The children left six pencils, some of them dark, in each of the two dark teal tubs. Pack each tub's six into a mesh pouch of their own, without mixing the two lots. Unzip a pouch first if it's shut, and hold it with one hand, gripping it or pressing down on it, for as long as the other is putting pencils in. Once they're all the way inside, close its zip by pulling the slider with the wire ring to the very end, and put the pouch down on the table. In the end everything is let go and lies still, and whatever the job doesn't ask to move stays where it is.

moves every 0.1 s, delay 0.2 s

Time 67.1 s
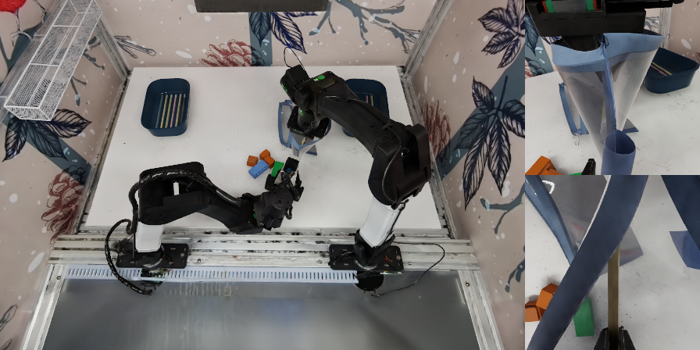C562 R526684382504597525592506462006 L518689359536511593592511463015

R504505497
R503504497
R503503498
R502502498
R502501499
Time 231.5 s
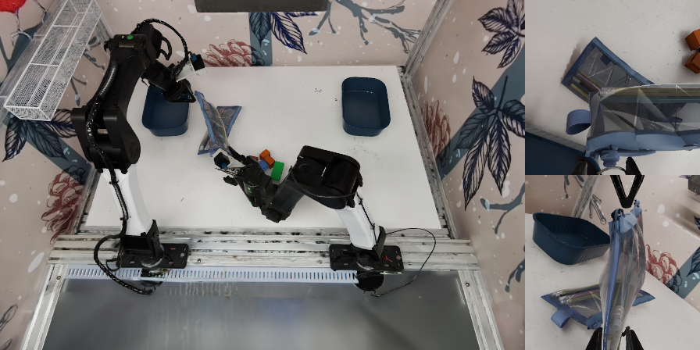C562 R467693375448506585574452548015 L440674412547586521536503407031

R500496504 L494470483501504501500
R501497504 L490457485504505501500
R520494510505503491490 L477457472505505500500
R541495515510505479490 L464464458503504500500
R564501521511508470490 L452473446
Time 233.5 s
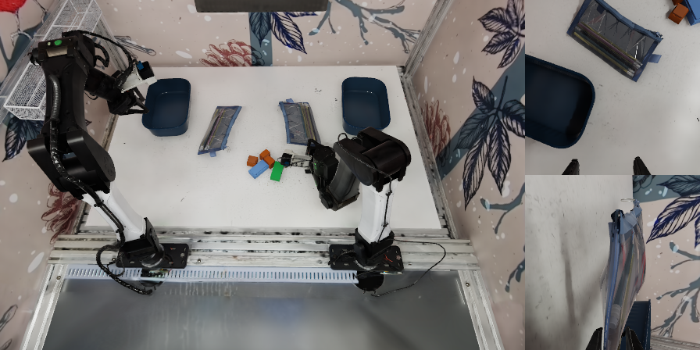C562 R535712393488531594508406532015 L412660392544586526537509408037

R497500503501497501490
R497500503501497501490
R497500503
R498500503
R498500503
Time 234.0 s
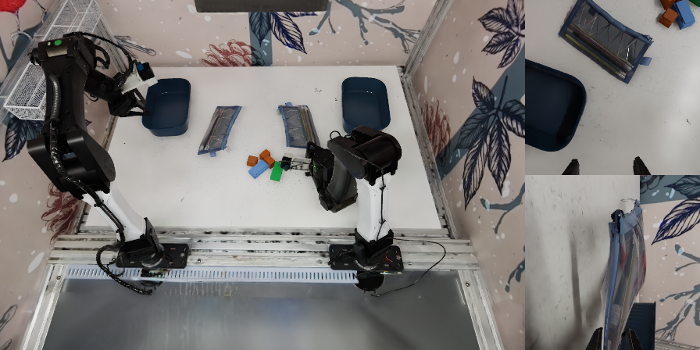C562 R535714393487531594506405532015 L413660390546586524537506407037

R498500503
R498500502
R498500502
hold
hold
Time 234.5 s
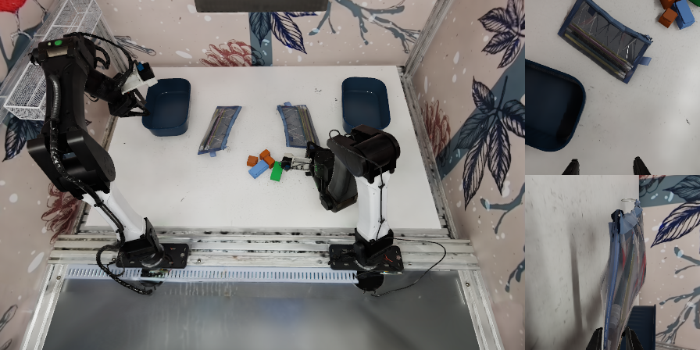C562 R535714393485530594506405531015 L413661390546586524537506407037

hold
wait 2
R501501500493501498524
R501503500486501497524
R501503499486501497519
R502506497489501498500
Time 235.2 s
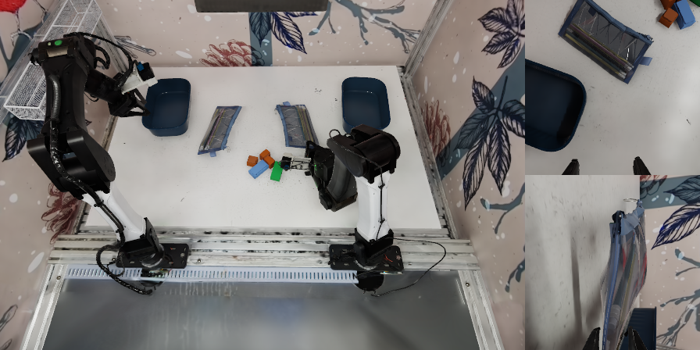C562 R534714394485532594505406533028 L413661390546586524537506407037

R508522478486502498500
R512528463484503499500
R517520451481505506500
R518512446480506511500
R521489460485510520500
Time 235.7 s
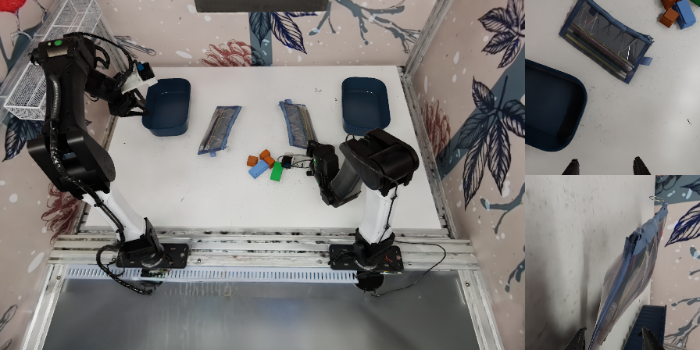C562 R536715390486542590505410543037 L413661390546586524537506407037

R523477470487513526500
R523467482493513526500
R524465488497512524500
R515490488493507514500
R508509489490503507500
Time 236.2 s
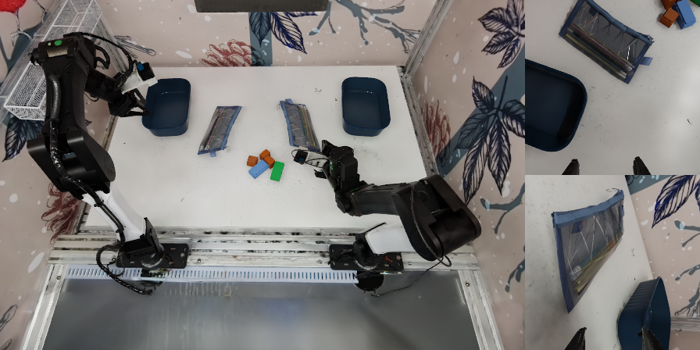C562 R542697381485537592536416540037 L413661390546586524537506407037

R501519491490500502500
R501515494492500501500
R501510495495500501500
R501509496495501501500
R500507496496501501500
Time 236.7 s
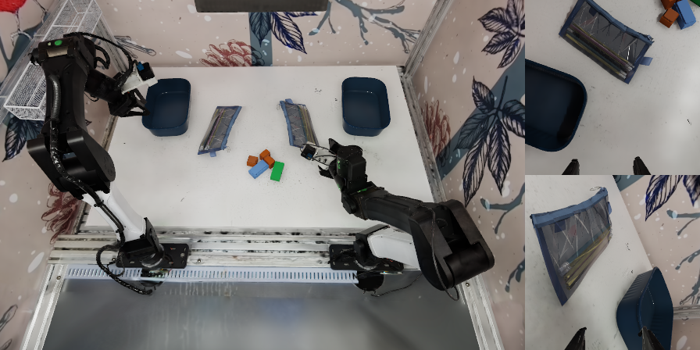C562 R545695379486538591545420541037 L413661390546586524537506407037

R500504497
hold
hold
R500497501
R500497501
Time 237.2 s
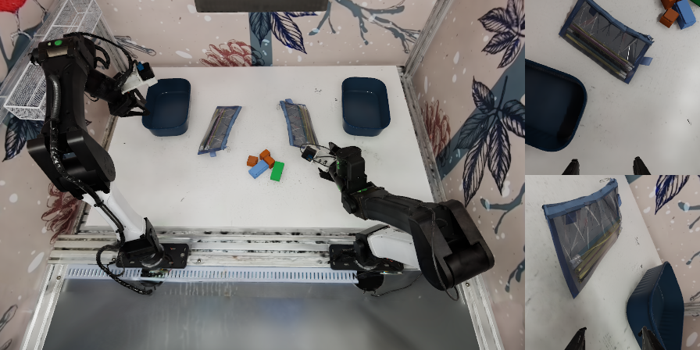C562 R545698378486543589546423544037 L413661390546586524537506407037

R500497501
R500497501
R500497501
R499498501
hold
R499498501
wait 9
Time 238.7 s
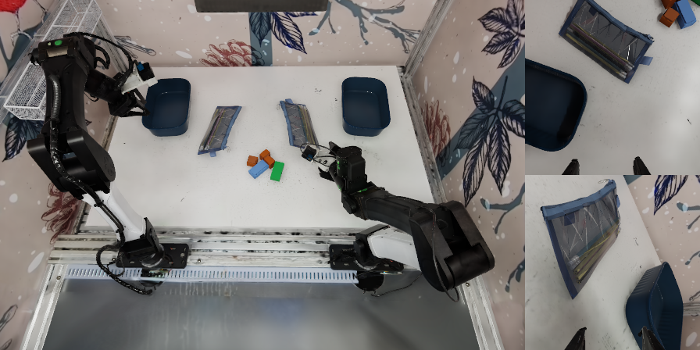C562 R545698378486542589546423544037 L413661390546586524537506407037

hold
hold
hold
hold
hold
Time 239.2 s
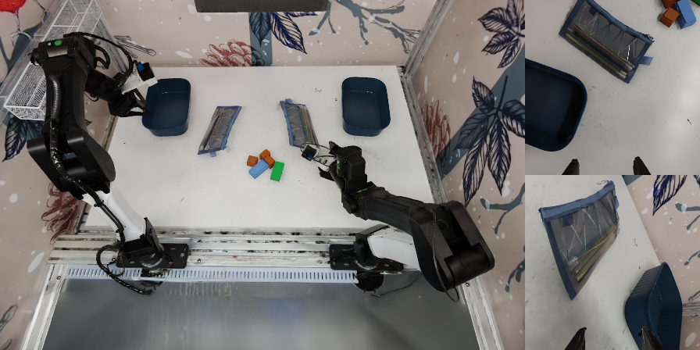C562 R545697378486542590546423543037 L413661390546586524537506407037

done
